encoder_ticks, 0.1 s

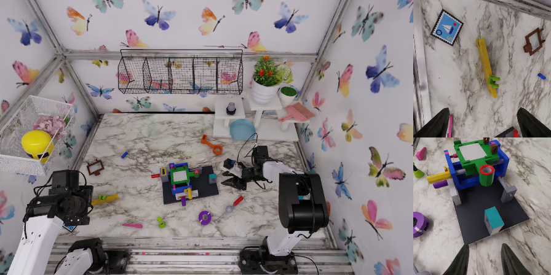R joints 2 96 49 -28 -53 -71, 298 -161 90, 14 80 -58, 98 -17 0, 37. L joints 9 43 41 -64 -9 -85, 160 357 144, 36 21 -91, 92 5 38, 82. Camera -125 -75 881, 63 -1 -77, 0 -100 1
2067,3139,2606,1727,1450,1241,37,2153,2542,2513,1318,1949,1085,82

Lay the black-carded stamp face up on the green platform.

2067,3139,2606,1727,1450,1241,37,2316,2541,2535,1224,1999,1092,83
